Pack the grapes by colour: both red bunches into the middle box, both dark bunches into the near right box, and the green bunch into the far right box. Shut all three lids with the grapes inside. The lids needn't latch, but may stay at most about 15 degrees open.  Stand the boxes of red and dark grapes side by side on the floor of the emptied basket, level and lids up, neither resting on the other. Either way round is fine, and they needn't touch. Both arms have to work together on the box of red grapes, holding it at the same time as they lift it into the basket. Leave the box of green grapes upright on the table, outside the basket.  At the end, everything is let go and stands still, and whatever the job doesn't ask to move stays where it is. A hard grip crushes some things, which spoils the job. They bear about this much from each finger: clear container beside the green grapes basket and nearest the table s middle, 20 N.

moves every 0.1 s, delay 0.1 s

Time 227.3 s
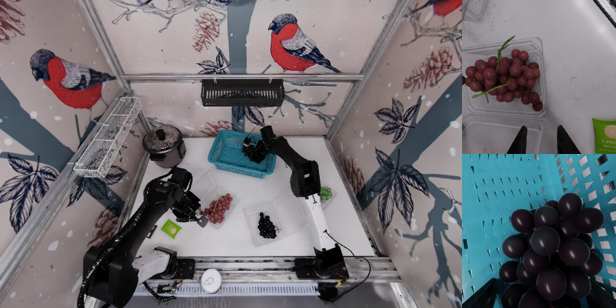C550 R532713430461583540546480586081 L462691330532594508436528429026

R492504509503500501500
R494504507
R495504505
R496504504502499500494
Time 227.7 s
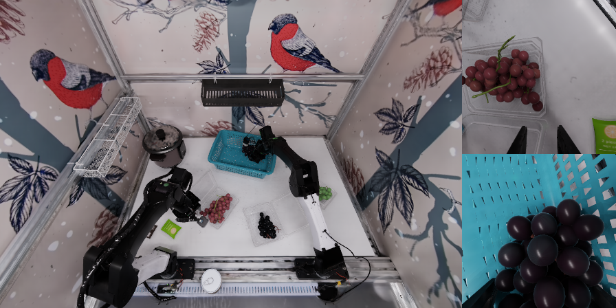C550 R531713431461582541546479586081 L462691330532594508436528429026

R497504504501499500494
R497504504501500500488
R497504504501500500488
R499503502501500499488
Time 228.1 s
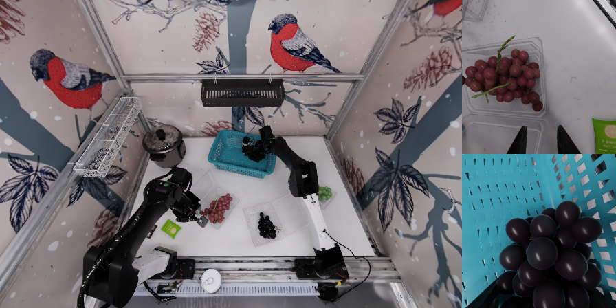C550 R530713432460582541546479586069 L462691330532594508436528429026

R499503502501500499488
R499502501501500499488
R499502501501499500488
R499502499500499500488
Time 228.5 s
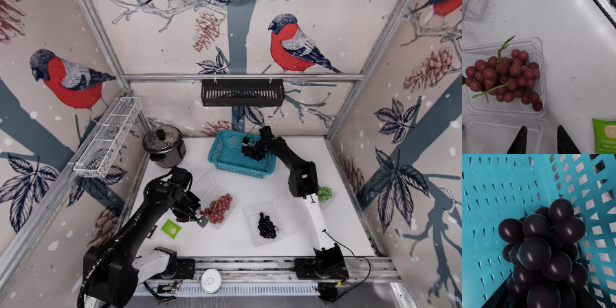C550 R530714432461582543547478586051 L462691330532594508436528429026

R498501498500499500488
R498501498500499500488
R499501497499499500488
R499501496499499500488
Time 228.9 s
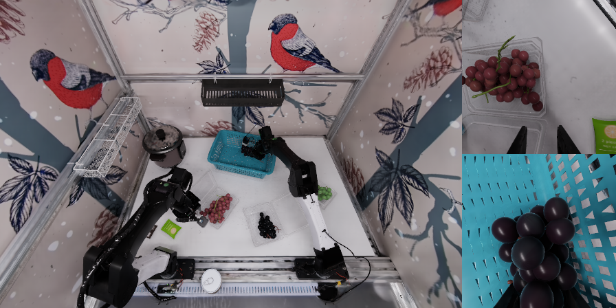C550 R530714433461581543547477585037 L462691330532594508436528429026

R499501496498499500488
R499501496498499500488
R499501495498499500488
R499501495498499500488
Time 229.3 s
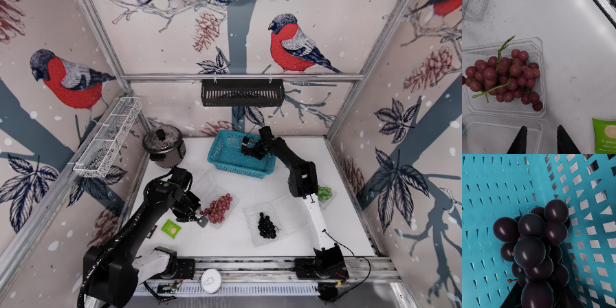C550 R530714433461581544546476585031 L462691330532594508436528429026

R500501496498500500494
R500501496498500500494
R500501496498500500494
R500501496498500500504
